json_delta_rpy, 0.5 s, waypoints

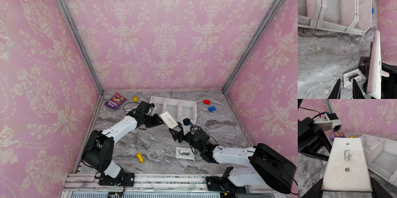R 269 -28 171, 72 67 -19, 65 -74 -18, 70. L 303 55 156, 24 -70 -67, -12 -71 70, 17. Camera -134 88 897, 65 5 -76, 5 -100 -3

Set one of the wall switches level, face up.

{"right": {"position": {"x": 8.3, "y": -10.8, "z": -61.8}, "rotation": {"roll": -8.0, "pitch": -1.1, "yaw": 25.4}, "grip": 0.51}, "left": {"position": {"x": 5.3, "y": 10.7, "z": -34.4}, "rotation": {"roll": 21.4, "pitch": 0.3, "yaw": -17.3}, "grip": 0.17}}
